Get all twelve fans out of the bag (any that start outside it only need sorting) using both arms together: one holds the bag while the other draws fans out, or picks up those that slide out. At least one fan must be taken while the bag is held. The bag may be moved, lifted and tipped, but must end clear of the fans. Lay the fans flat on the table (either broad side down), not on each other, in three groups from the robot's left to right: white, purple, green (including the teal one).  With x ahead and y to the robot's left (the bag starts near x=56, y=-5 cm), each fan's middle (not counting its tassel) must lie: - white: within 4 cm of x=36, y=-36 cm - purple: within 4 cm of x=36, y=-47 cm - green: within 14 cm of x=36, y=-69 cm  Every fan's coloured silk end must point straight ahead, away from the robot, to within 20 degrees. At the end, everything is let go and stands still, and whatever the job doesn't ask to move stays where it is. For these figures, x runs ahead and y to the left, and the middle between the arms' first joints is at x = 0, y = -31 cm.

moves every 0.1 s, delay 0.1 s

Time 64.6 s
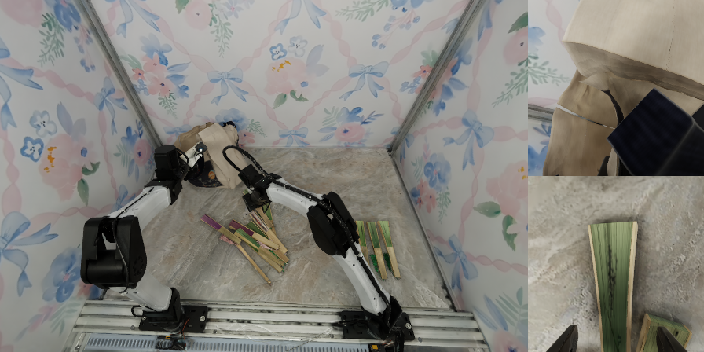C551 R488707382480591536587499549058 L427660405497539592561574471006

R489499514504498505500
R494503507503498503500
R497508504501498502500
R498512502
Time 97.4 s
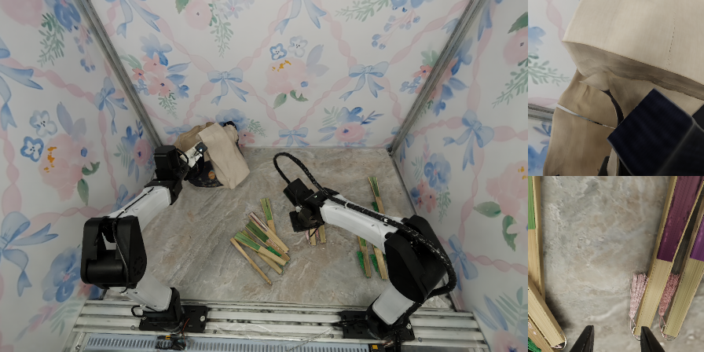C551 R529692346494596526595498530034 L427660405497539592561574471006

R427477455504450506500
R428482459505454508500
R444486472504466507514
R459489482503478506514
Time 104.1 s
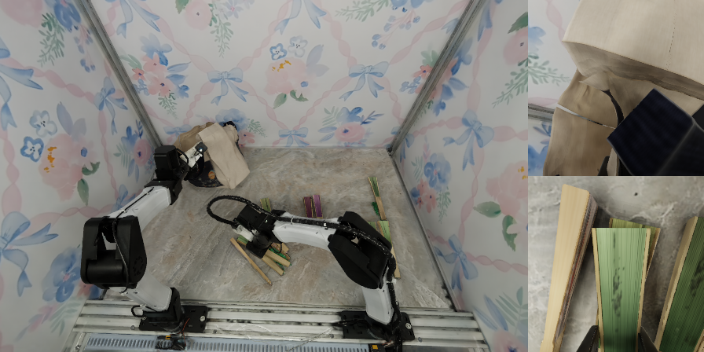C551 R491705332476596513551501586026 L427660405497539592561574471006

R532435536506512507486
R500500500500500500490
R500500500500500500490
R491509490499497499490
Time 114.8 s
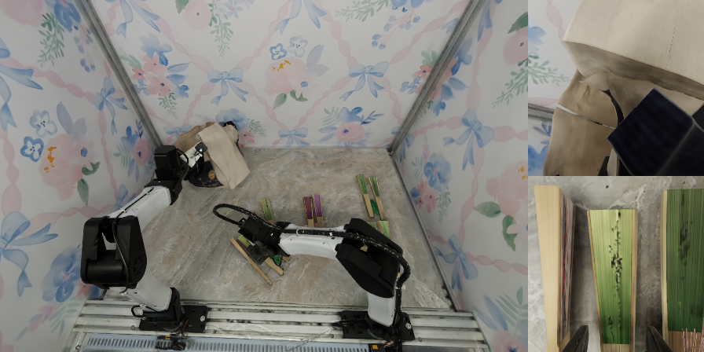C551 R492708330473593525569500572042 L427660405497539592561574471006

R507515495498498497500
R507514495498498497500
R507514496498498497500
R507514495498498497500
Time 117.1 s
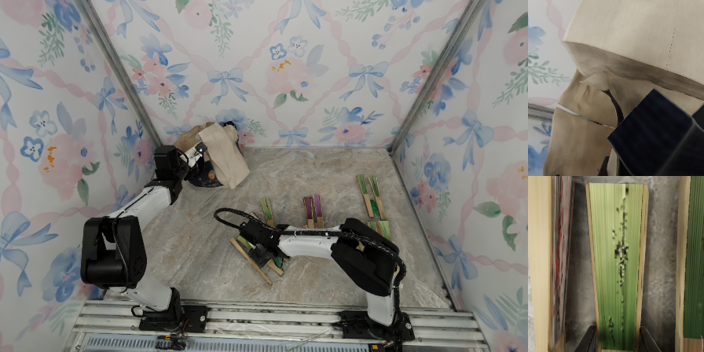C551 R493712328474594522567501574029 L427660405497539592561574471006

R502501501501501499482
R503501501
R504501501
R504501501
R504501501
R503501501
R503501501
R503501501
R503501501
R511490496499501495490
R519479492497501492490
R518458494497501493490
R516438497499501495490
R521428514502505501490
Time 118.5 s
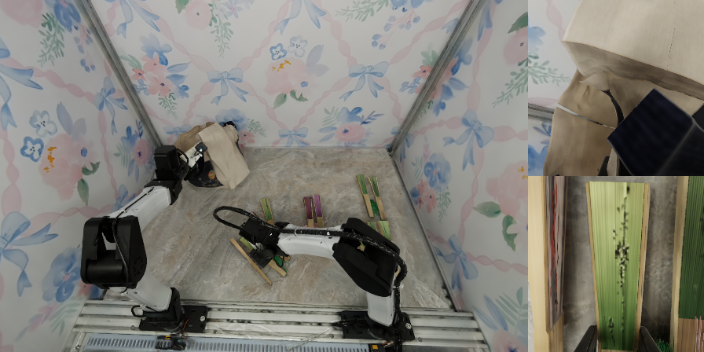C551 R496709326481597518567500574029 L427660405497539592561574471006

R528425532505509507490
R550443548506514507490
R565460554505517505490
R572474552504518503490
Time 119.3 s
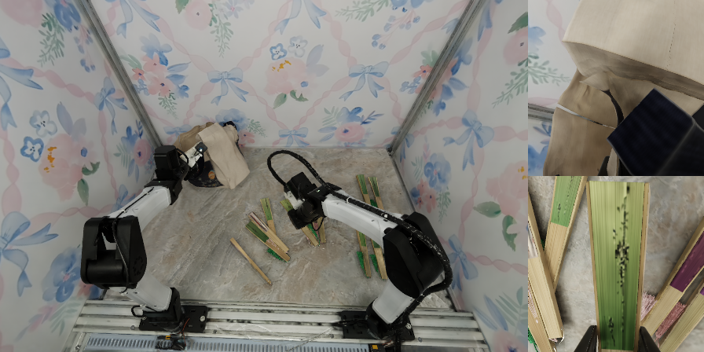C551 R532692353486596524588501547029 L427660405497539592561574471006

R571488546504516501490
R569491547504516501490
R567494550504517500490
R563496548504516500490
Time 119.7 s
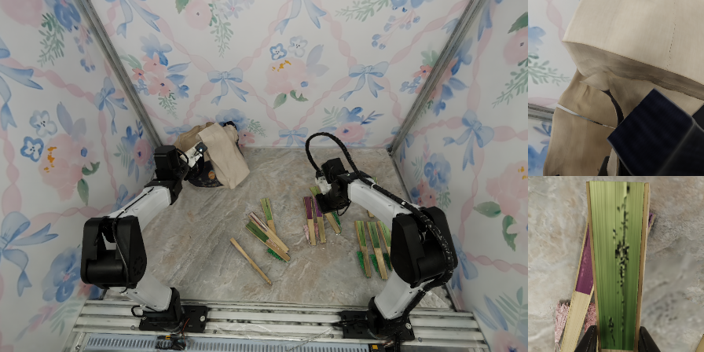C551 R557693366491596525597502526029 L427660405497539592561574471006

R559496547504515500490
R556495546505515500490
R554495546506515500490
R549497546508513499490
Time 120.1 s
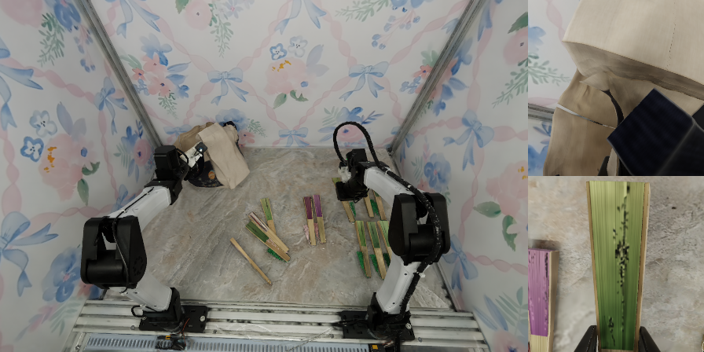C551 R578697379496597526600502507029 L427660405497539592561574471006

R543498546510512499490
R526505536511507499490
R512511527511503499490
R503513516509501499490
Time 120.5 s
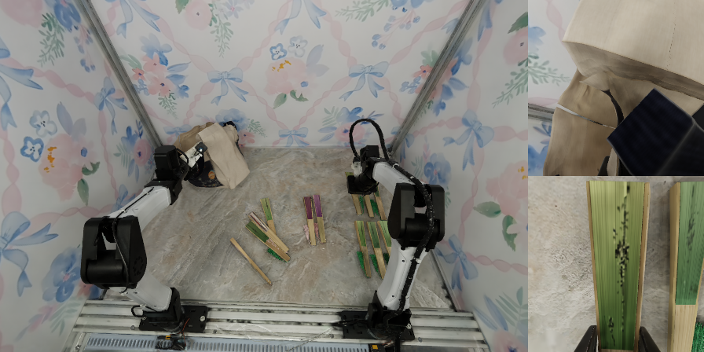C551 R590703390499596529600502496029 L427660405497539592561574471006

R501516508506501499490
R501513503503501499490
R501508501502501499490
R501499503503501499490
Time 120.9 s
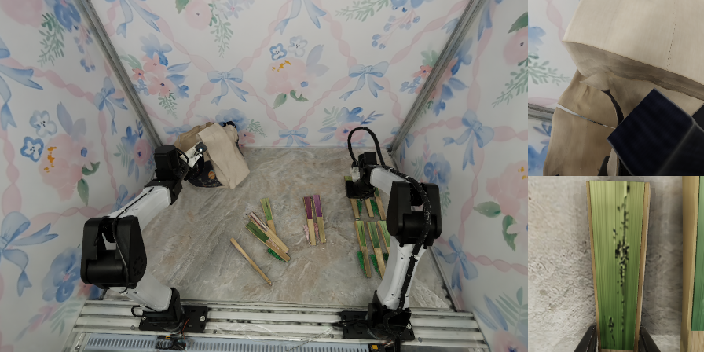C551 R591711390499595530600502496029 L427660405497539592561574471006

R501495503503501499490
R501495502502501499514
R501495502502501499512
R501495502502501499510
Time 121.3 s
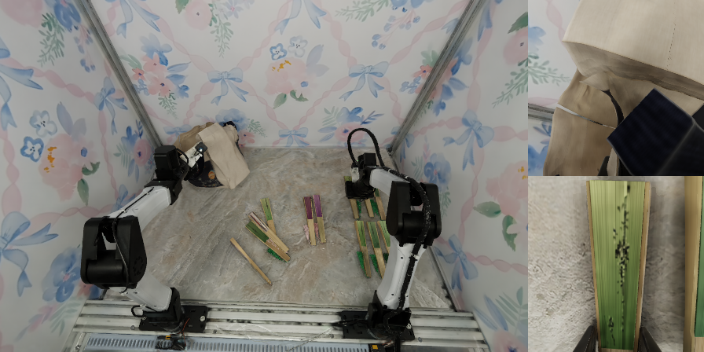C551 R591712390499595531600502496035 L427660405497539592561574471006

R501495502
R501495501
R501495501
R500495501
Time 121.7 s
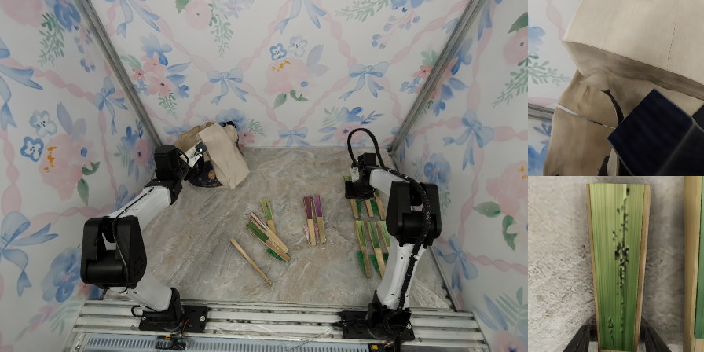C551 R591712390499595532600502496041 L427660405497539592561574471006

R500495500
R500495500
R500495500
R500495500
R500496500
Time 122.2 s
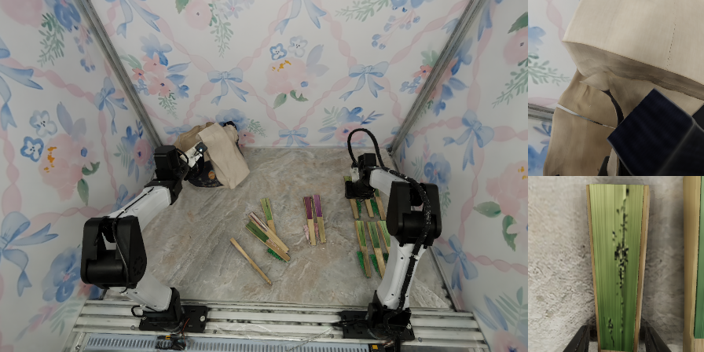C551 R591712390499595532600502496041 L427660405497539592561574471006

R500496500
R500496501
R499496501
R499498501
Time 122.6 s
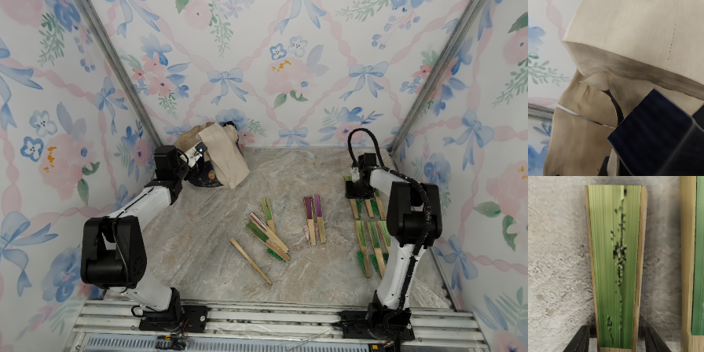C551 R591711390500595532600502496041 L427660405497539592561574471006

R500498501
hold
R500498502
R500498502
R500498502
R500498502
R500498502
R500498502
R500499502
R500498502
R500498502
R500499502
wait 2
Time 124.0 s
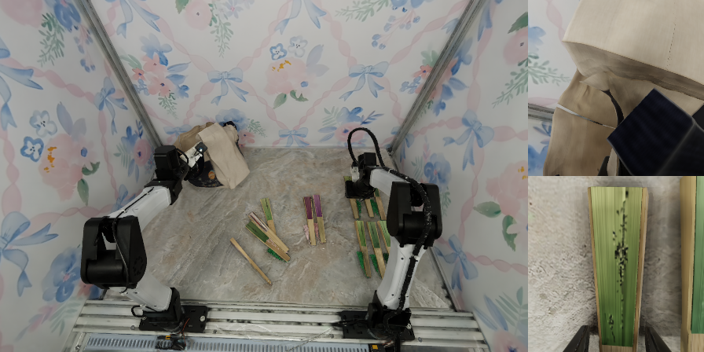C551 R591711390500595532600502496041 L427660405497539592561574471006

hold
R499487493497499500500
R498475486494499500500
R486450480497494500500
R475433475501490500500
R456443460502483500500
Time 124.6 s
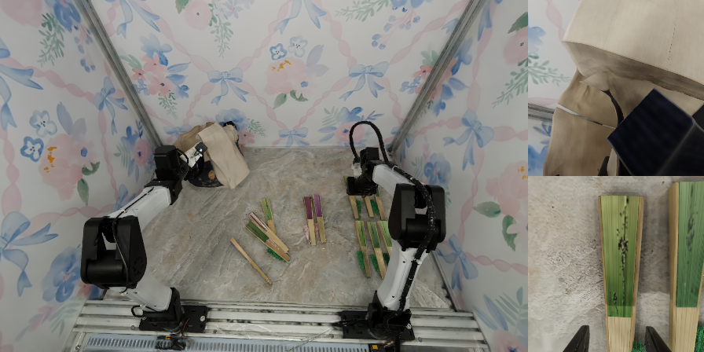C551 R589700388499595532600502497041 L427660405497539592561574471006

R443461450502478500500
R437489435497476500500
R437506427492477499500
R439512427492478499500
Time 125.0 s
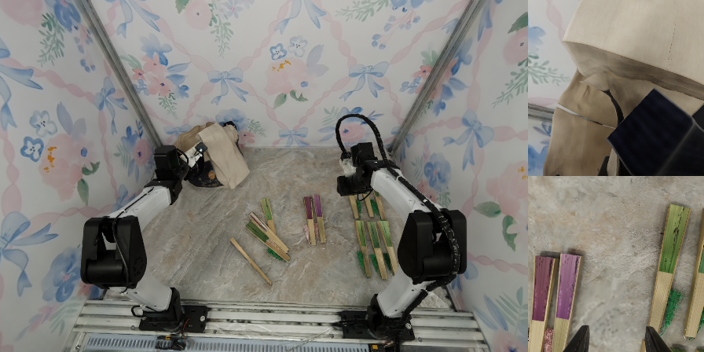C551 R570682375493592539598500518041 L427660405497539592561574471006

R441509429493478499500
R442510431495479499500
R443511432495481498500
R444517433495482498500
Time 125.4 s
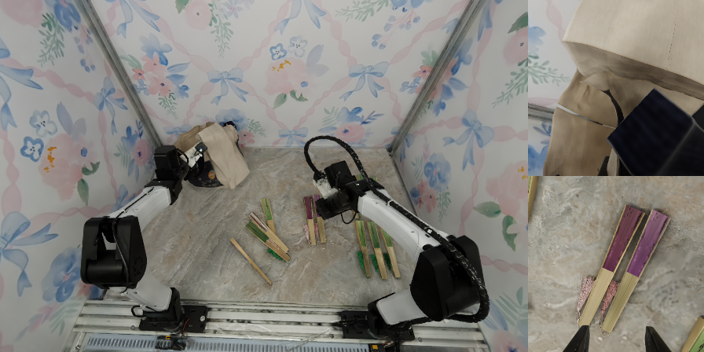C551 R548681353483593533590501544041 L427660405497539592561574471006

R446519434496483497500
R451523437496485496500
R453523442497486496500
R467521458498491497500
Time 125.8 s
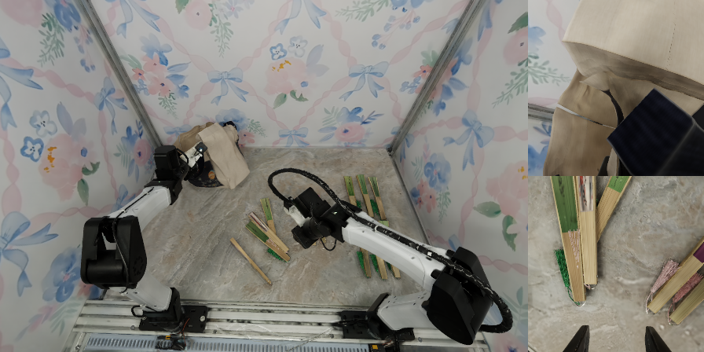C551 R526683331476594525575502566041 L427660405497539592561574471006

R481519473498494496500
R496518489498499496500
R502517497498501495500
R504517499498502495500
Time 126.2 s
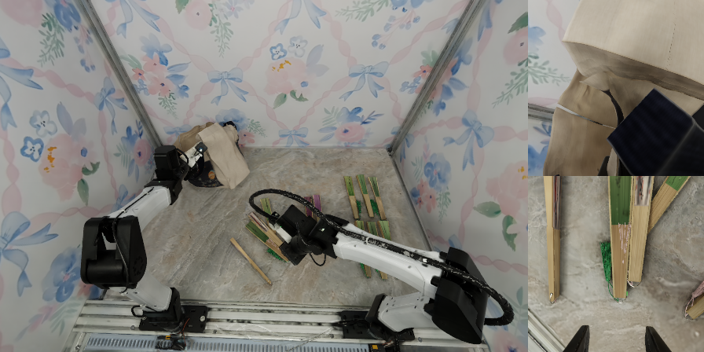C551 R518684322473594523569502572041 L427660405497539592561574471006

R504517499498501495500
R504517499498501496500
R504517499498501496500
R504515498498501496500
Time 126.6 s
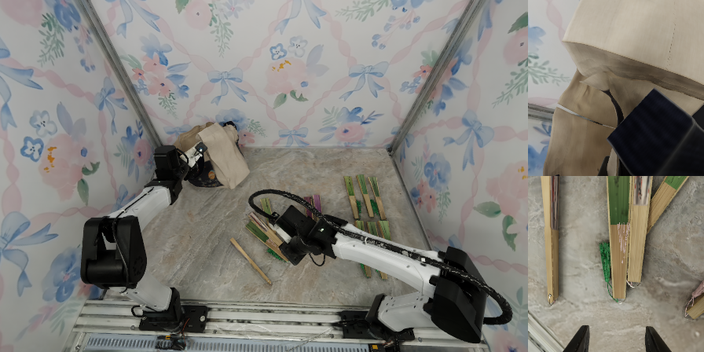C551 R518685322474594523570502572041 L427660405497539592561574471006

R503509499
R501503500
hold
hold
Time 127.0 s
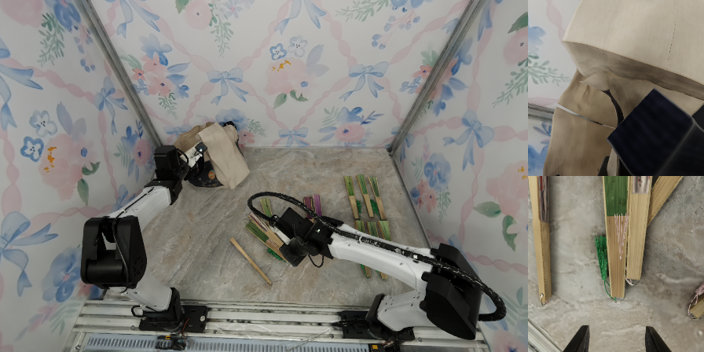C551 R519688322477595522570501571041 L427660405497539592561574471006

hold
R493511505502499503494
R486522511504499506494
R488535511504499505500
R490539509503499503500
R494531507502499502500
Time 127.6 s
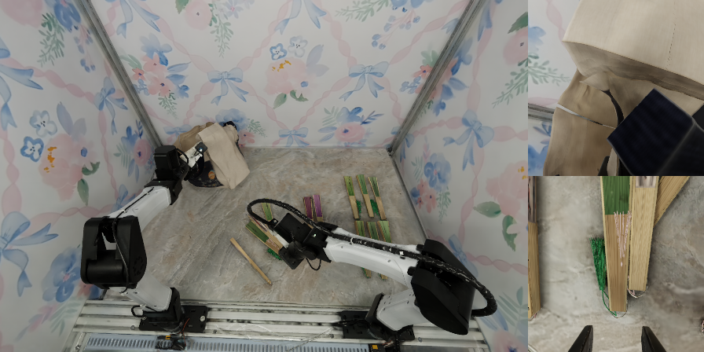C551 R518698323476595522570501571035 L427660405497539592561574471006

R497524505501499502500
R498515504
R499511503501499501500
R498508503
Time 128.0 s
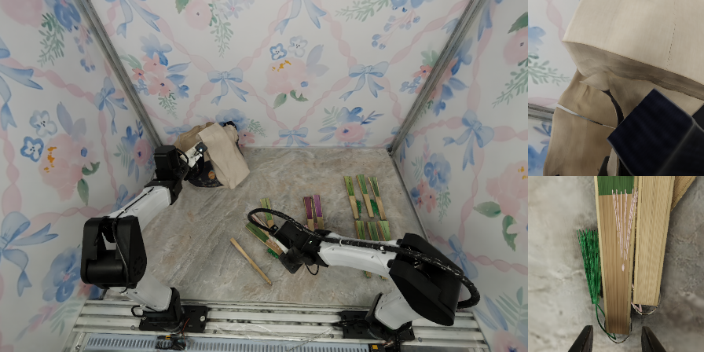C551 R519707322477595522570501571035 L427660405497539592561574471006

R497508503
R499509502
R501510501
R502507501500499499500
